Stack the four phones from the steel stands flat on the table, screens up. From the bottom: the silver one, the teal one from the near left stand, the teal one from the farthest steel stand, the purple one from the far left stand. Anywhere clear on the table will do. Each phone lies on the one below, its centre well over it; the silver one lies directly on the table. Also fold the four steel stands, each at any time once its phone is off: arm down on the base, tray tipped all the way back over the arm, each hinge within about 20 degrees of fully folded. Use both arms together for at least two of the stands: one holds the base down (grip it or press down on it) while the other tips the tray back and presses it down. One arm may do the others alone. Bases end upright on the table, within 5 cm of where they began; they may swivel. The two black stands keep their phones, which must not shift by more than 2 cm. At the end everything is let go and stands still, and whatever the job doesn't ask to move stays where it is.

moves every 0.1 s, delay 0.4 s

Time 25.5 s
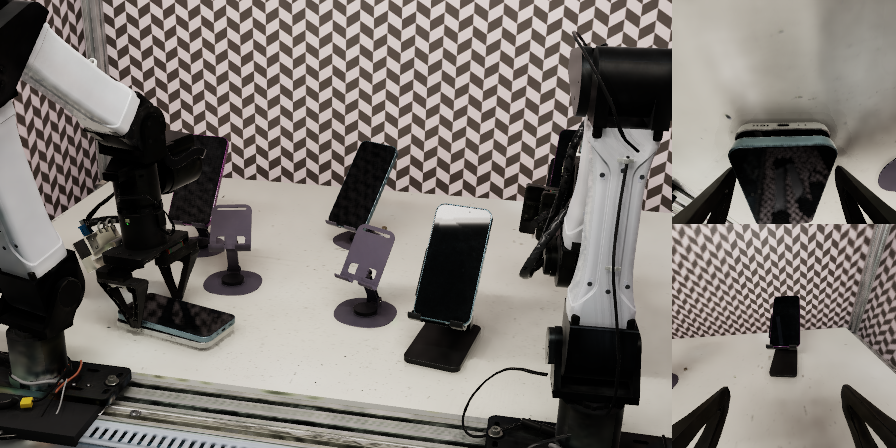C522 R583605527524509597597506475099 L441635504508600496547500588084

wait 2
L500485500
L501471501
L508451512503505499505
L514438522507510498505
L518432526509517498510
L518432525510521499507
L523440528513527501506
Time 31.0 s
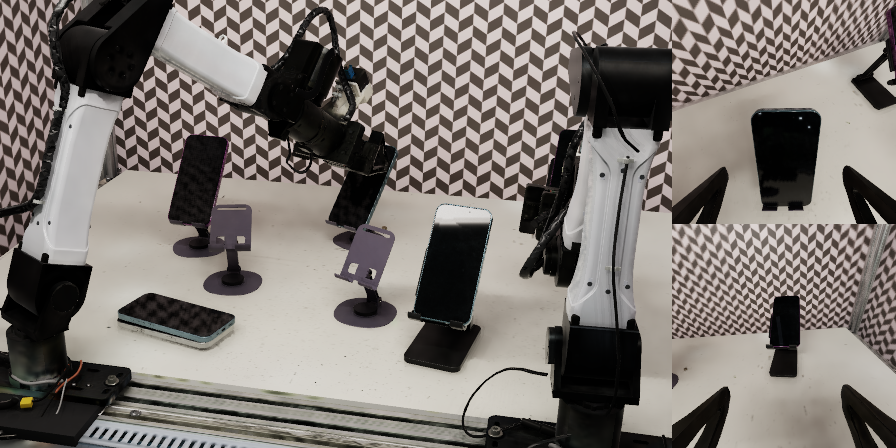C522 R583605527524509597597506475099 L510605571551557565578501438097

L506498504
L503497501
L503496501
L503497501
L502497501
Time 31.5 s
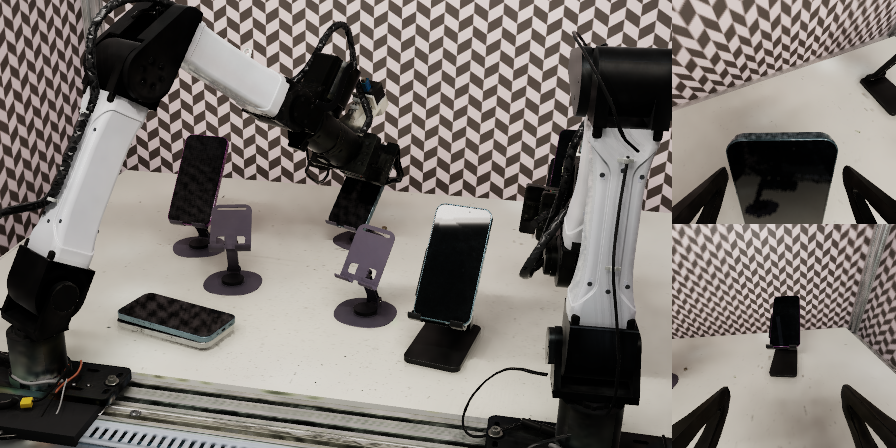C522 R583605527524509597597506475099 L516611576550558564578501438097

hold
hold
L500500501500500500460
L500500501500500500460
L500500501500500500475
L500501501500500500484
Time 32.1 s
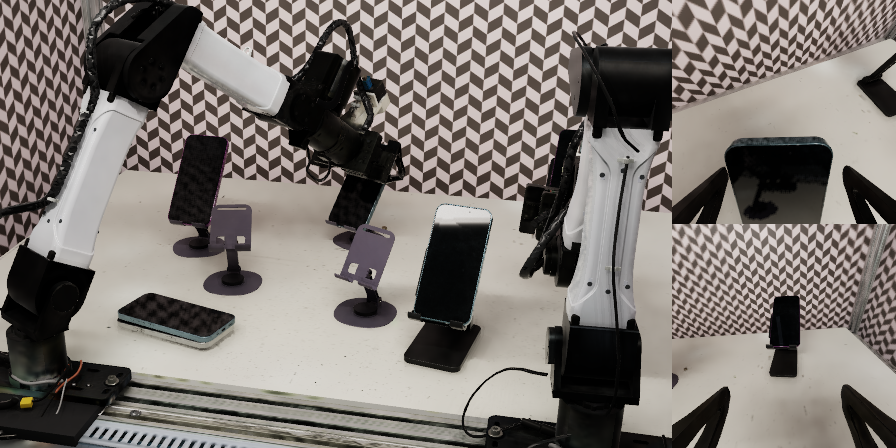C522 R583605527524509597597506475099 L516610576552557564578500437097

L499501501500499500484
L500501501500499500484
hold
hold
hold
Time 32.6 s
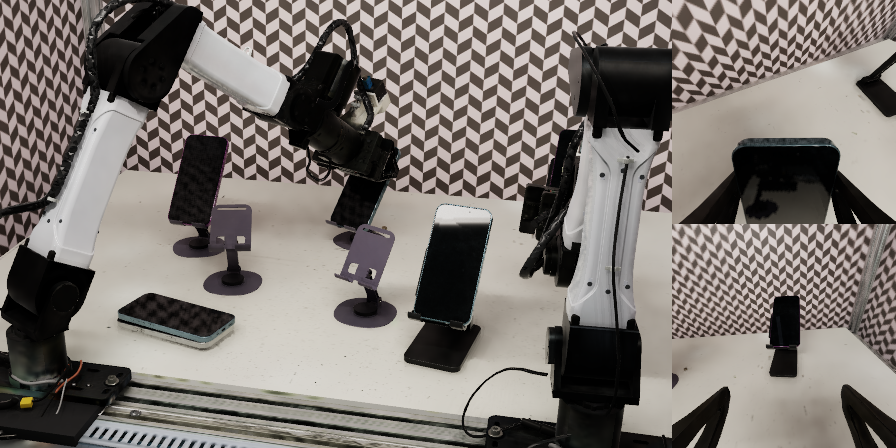C522 R583605527524509597597506475099 L517610576552557564577500437071

hold
L500498500
L500495500
L501491501501500499490
L501488501
L502474503503500497490
L504461505504500496490
L506446507506500494490
L506436508508500492490
L500437499508503497490
L492441490507506503490
L477453472504512515490
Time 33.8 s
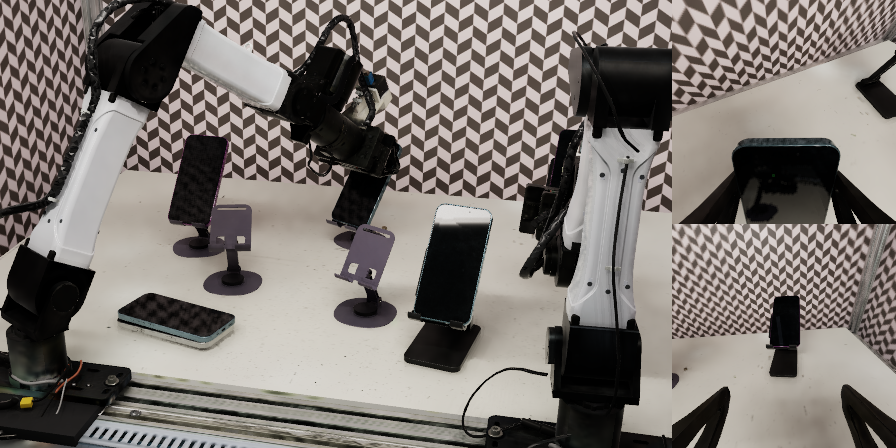C522 R583605527524509597597506475099 L517607577552557564577500437071

L467458458504517522490
L457463446502522527490
L452472440501525529490
L446487432498528531490
L442499427495529533490
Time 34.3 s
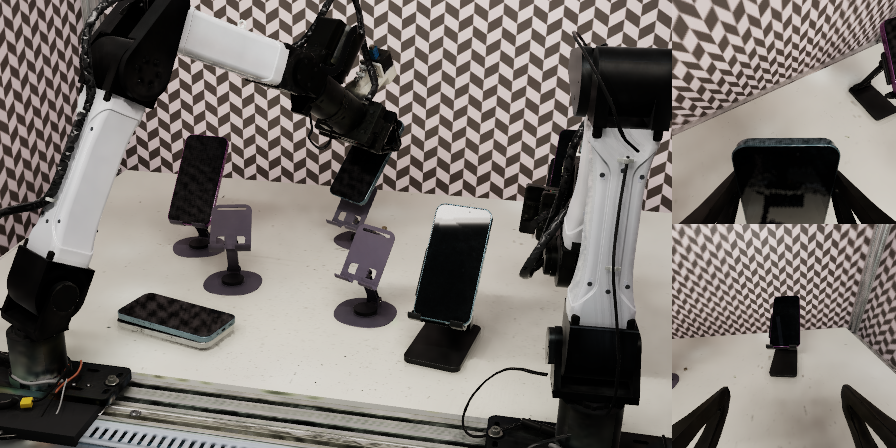C522 R583605527524509597597506475099 L516597575551560562573508432071

L439504423492531531490
L437502420491533528490
L435504418490534525490
L433506418489534524490
L434515419489534523490
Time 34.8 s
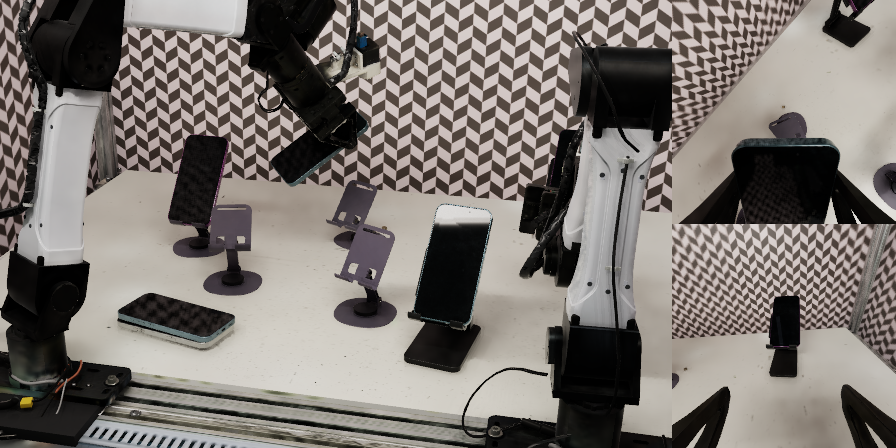C522 R583605527524509597597506475099 L500590555544577547544527414071

L436523420488534523490
L440537425487532521490
L446547431487530518490
L453555440488526514490
L460558447490523510490
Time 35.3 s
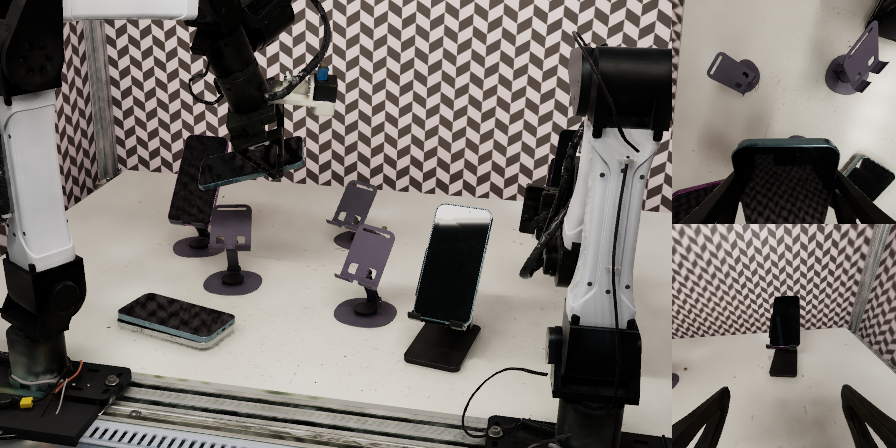C522 R583605527524509597597506475099 L478593529531592523499524403071

L469548458493519505490
L476539466495515502490
L484526475497512499490
L488519478497509498490
L492509484498506498490
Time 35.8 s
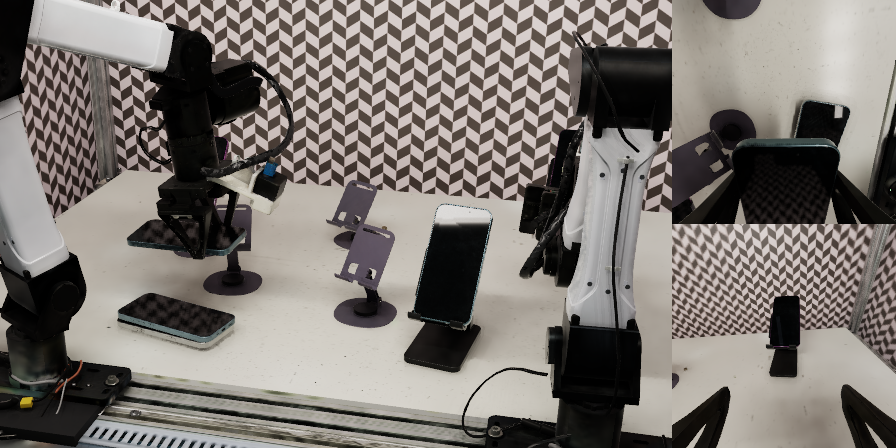C522 R583605527524509597597506475099 L458615507511599500466504406071

L495502487498504498490
L496498489498503498490
L495498488497502499490
L494498488497502500490
L494498487497501500490
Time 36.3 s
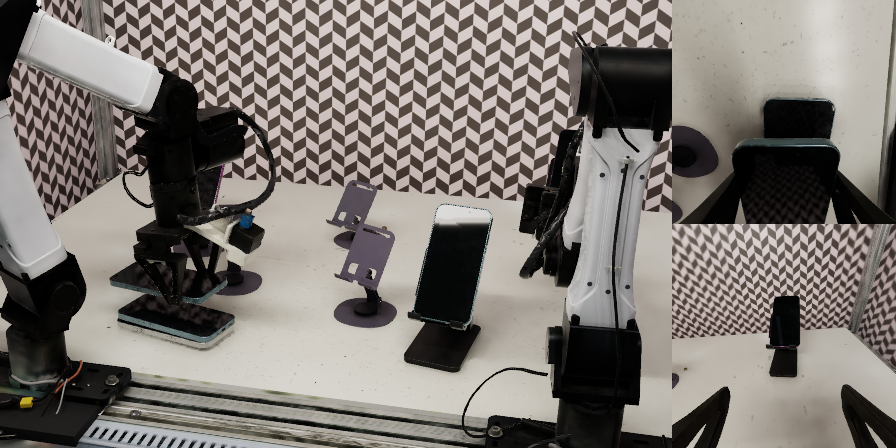C522 R583605527524509597597506475099 L453626501510599496455501411071

L493499488497501500490
L493500489497501501490
L495501493497500502490
L498501496
hold
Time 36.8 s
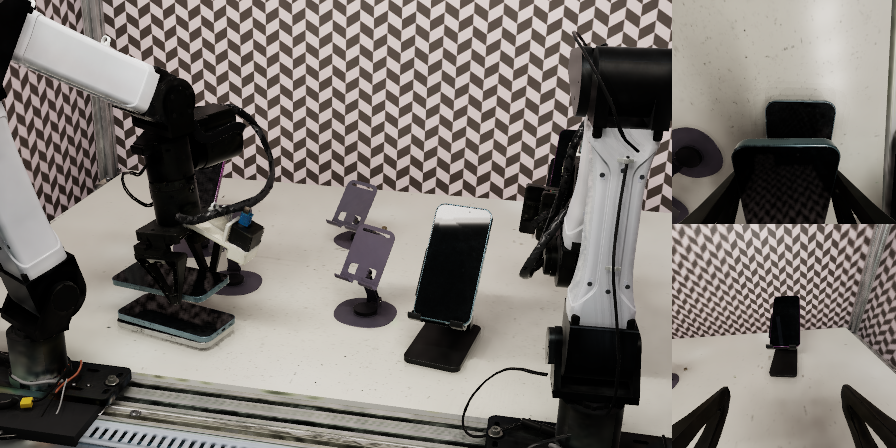C522 R583605527524509597597506475099 L454625501512599497454503411071

hold
hold
hold
L507510497500500500490
L513519492
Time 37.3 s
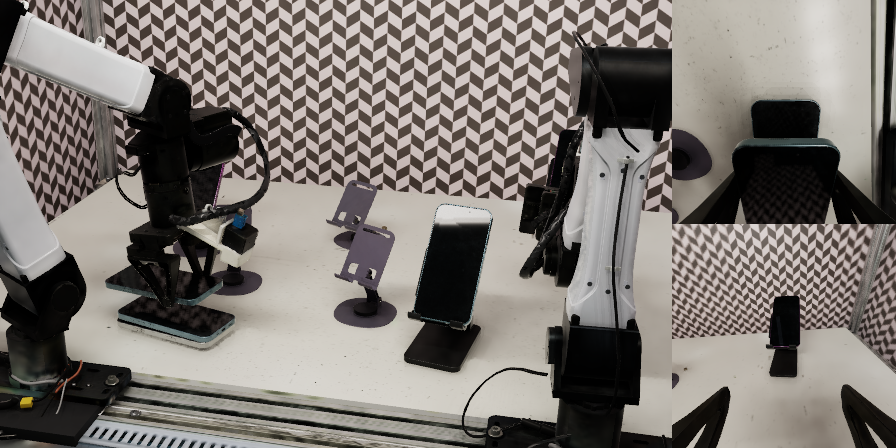C522 R583605527524509597597506475099 L452625498511599494453500412071

L513523493500501500490
L511522499
L509513506503498497490
L507506507503498497490
L506502506503498497490
L504501505502498498490
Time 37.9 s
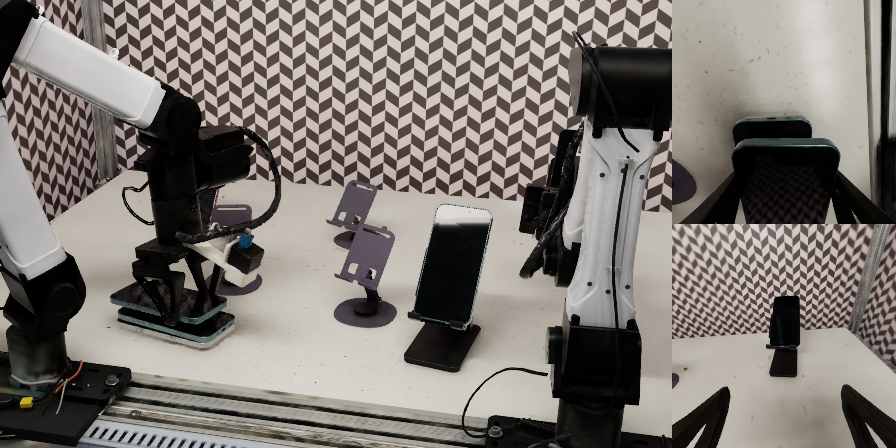C522 R583605527524509597597506475099 L454631494508599491450497413071

L503501504
L502501503
L502501503501499499514
L501501502501500500514
L500500501501500500511
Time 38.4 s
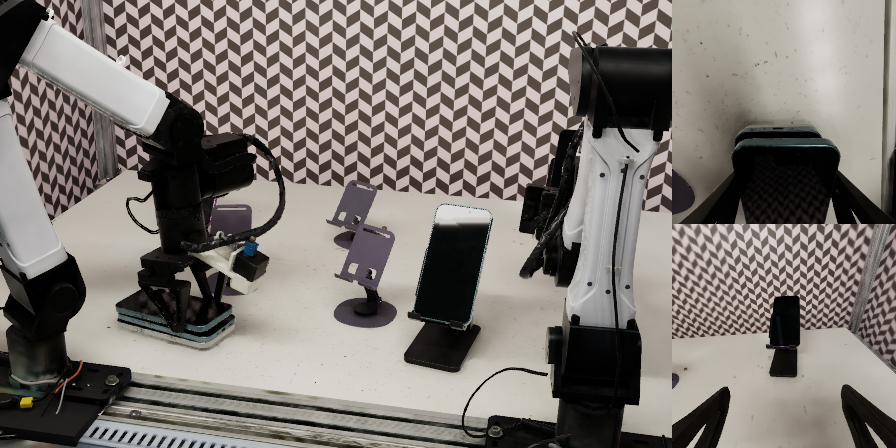C522 R583605527524509597597506475099 L456633495510599493452498412071

hold
hold
hold
hold
hold
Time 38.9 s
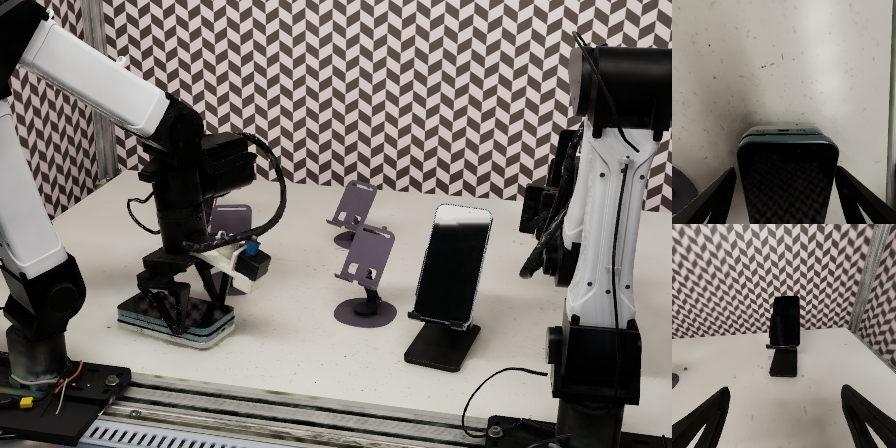C522 R583605527524509597597506475099 L456633496511599494452500412083

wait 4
L501484501500499500500
L502468502501498499500
L507449518504487496512
L512437533506477493512
L508445546507465491509
L502458553506458489500
L498472556506455487500
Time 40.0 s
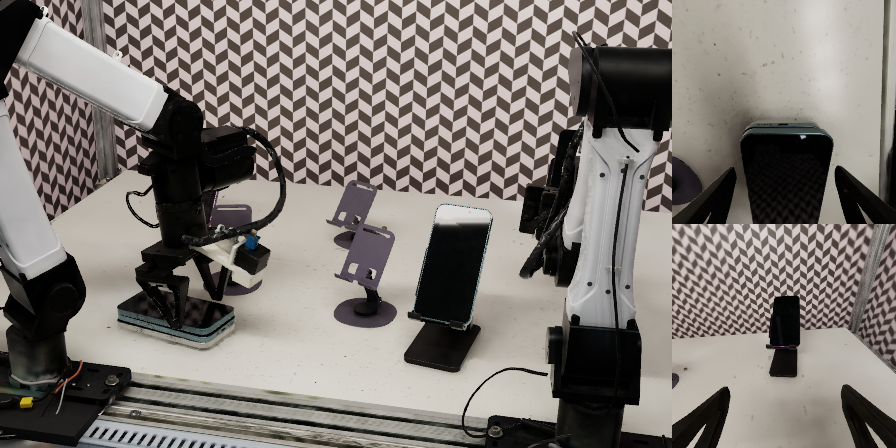C522 R583605527524509597597506475099 L457629496511599495454501411086

L500477561507454485500
L504479567510454482500
L507480573512453481500
L504480576513453479500
L501478579514452478500
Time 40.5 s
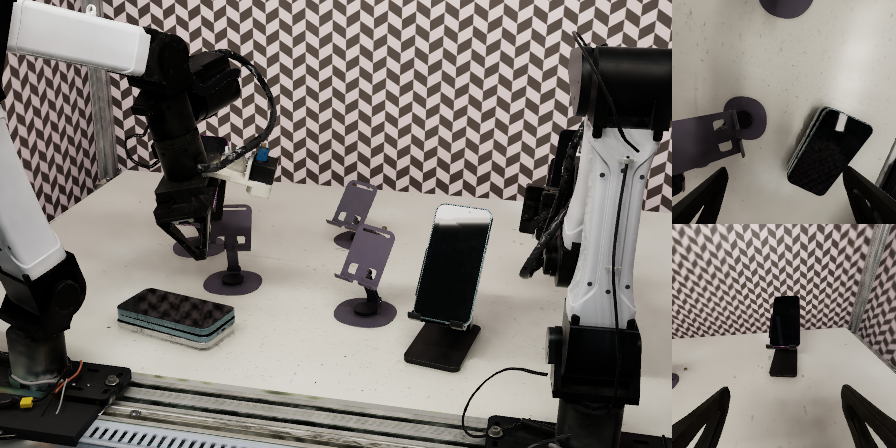C522 R583605527524509597597506475099 L458612514522597512498513401097

L493473580516452476500
L488469581517453474500
L482466577518456473500
L479464574518458473500
L483467562517466477500
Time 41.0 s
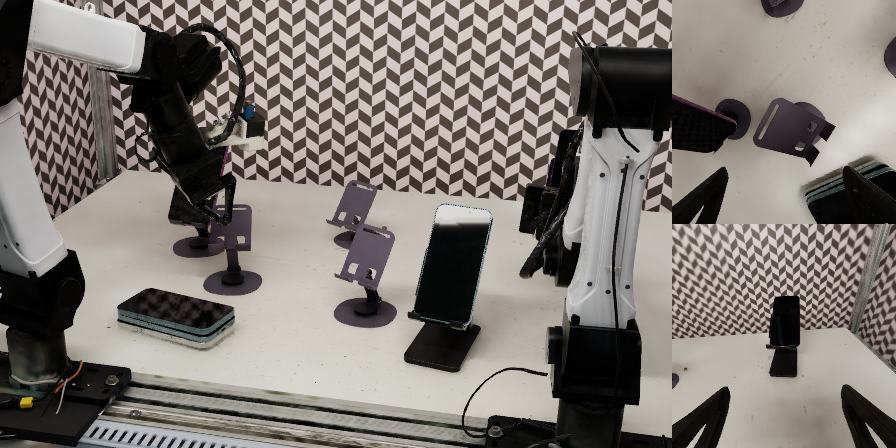C522 R583605527524509597597506475099 L456609536526590536556517419097

L487470551515474481500
L494474536513484487500
L498478526510490492500
L500482520508495495500
L500484517507497497500
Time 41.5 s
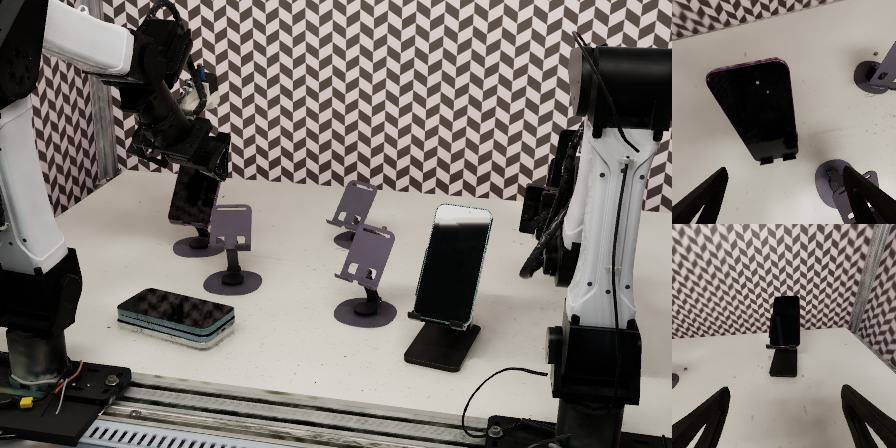C522 R583605527524509597597506475099 L448603558522577560591505460097

L500485516507498498500
L500485516507498498500
L500487514506498499500
L500491509504499499500
L500496504
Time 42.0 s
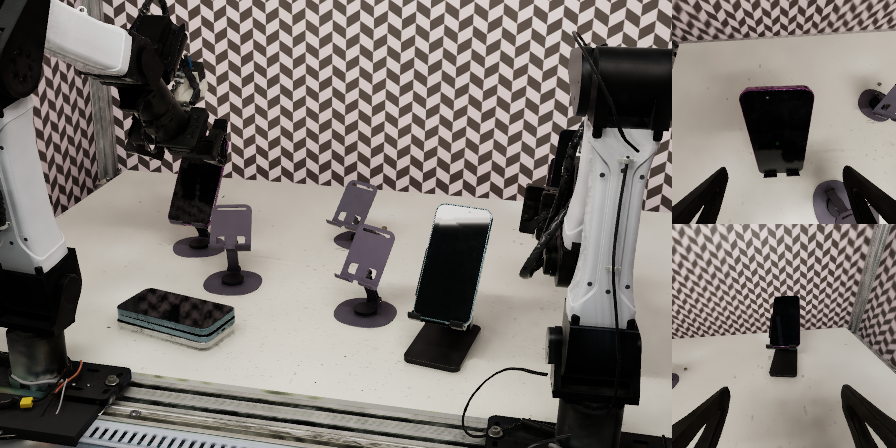C522 R583605527524509597597506475099 L447601562521573565595500469097

hold
hold
hold
hold
L502508507500499501500
